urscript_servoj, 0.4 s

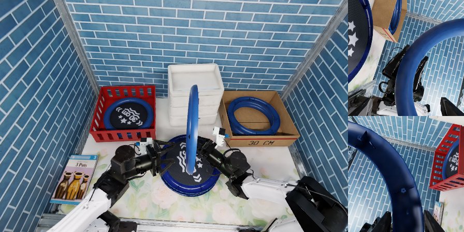R joints 41 89 31 67 -11 80, 305 5 256, 59 79 15, 25 -1 -97, 37. L joints -26 50 27 14 34 -100, 236 82 259, 48 -86 -15, 29 0 96, 79. Camera -76 72 885, 62 1 -79, 5 -100 3
servoj([0.7178, 1.5564, 0.5483, 1.1688, -0.1989, 1.3914]) # right
rq_move(147) # right
servoj([-0.4495, 0.8756, 0.4760, 0.2368, 0.5866, -1.7391]) # left
rq_move(27) # left

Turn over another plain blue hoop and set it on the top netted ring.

servoj([0.7187, 1.5575, 0.5468, 1.1792, -0.1926, 1.3891]) # right
rq_move(186) # right
servoj([-0.4522, 0.8727, 0.4758, 0.2368, 0.5847, -1.7391]) # left
rq_move(23) # left
